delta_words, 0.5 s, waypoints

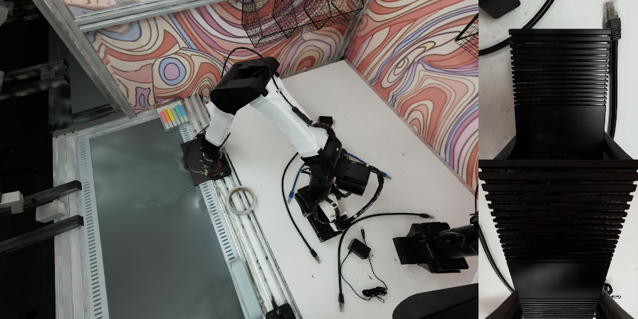R 466 630 66, -2 100 -1, 3 -1 -100, 67. L 229 670 187, 12 95 -29, -92 -1 -40, 67. Camera 710, 0 88 47, 100 0 0

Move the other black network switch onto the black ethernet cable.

R right 0 tipaway 0 close 12 L left 3 down 26 near 5 cw 1 close 12
